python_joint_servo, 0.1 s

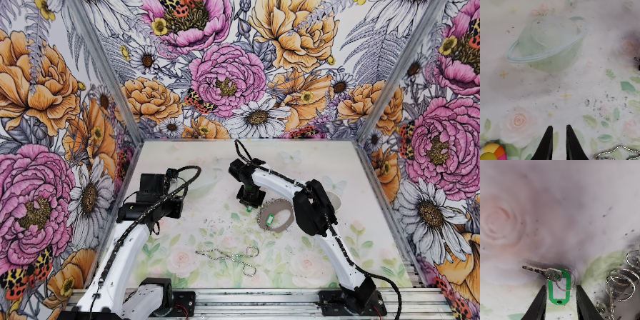R joints 42 141 120 -71 -1 63, 349 11 16, -1 -1 -100, -37 -93 2, 29. L joints -2 59 50 -44 5 8, 276 277 175, 59 -12 -80, -20 -98 0, 14. Camera -138 58 886, 65 0 -76, 0 -100 0
right.servo_j([0.727, 2.456, 2.092, -1.233, -0.009, 1.106])
right.gripper.move(0.029)
left.servo_j([-0.035, 1.028, 0.869, -0.767, 0.095, 0.132])
left.gripper.move(0.014)

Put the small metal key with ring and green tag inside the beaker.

right.servo_j([0.730, 2.455, 2.070, -1.212, -0.008, 1.105])
right.gripper.move(0.030)
left.gripper.move(0.015)
